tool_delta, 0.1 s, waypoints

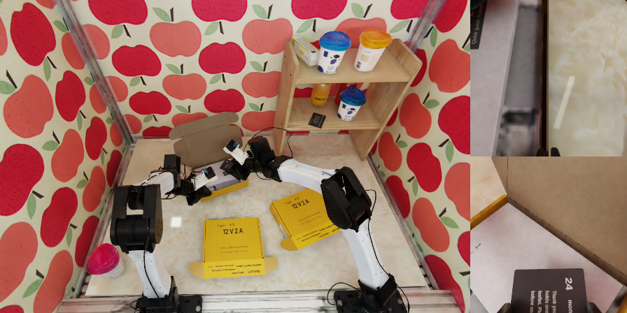R -23 778 605, -72 56 40, 49 0 87, 52. L -111 820 507, 66 71 25, 36 -1 -93, 3. Camera 888, -1 77 64, 100 1 0

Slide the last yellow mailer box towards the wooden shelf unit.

R482492513506496499496 L533512501500511514497
